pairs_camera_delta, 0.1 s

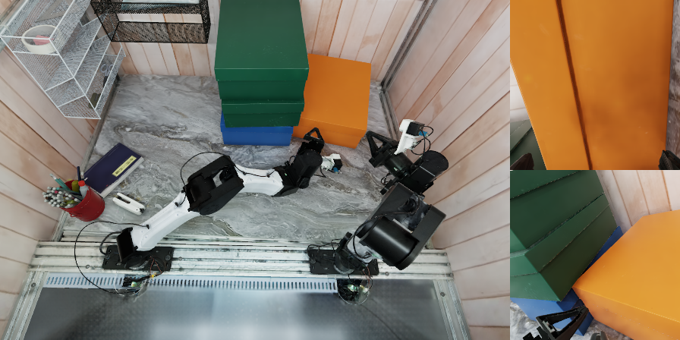R 334 -100 806, -49 -76 42, 78 -18 60, 0. L 197 -106 962, 32 -75 58, -15 57 81, 80. Camera 860, 0 -49 -87

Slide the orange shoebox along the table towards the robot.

R: position x=-1 y=+2 z=-5 rotation rx=+0.8 ry=+0.8 rz=-0.3 | L: position x=+5 y=-31 z=-10 rotation rx=+2.9 ry=+3.5 rz=-4.4 grip=+1
